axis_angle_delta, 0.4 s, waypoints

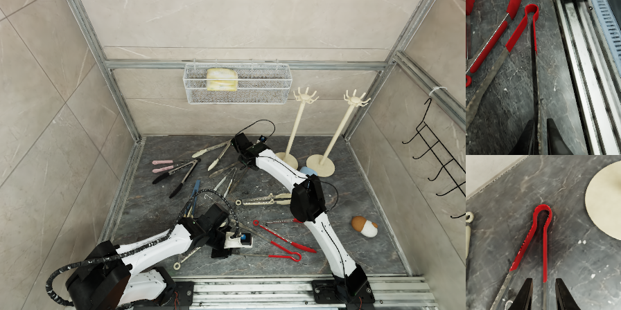R 527 -25 72, 58 -17 -80, -50 -84 -19, 25. L 122 56 72, -9 -64 -76, -99 13 0, 14. Camera -115 85 886, 64 -2 -77, -1 -100 1

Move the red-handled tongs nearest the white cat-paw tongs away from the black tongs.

right position: 1.1 0.6 -5.2; rotation: -0.49 -0.79 -0.37 4.9; gripper: 2.5
left rotation: -0.69 0.58 -0.45 0.1; gripper: 1.4
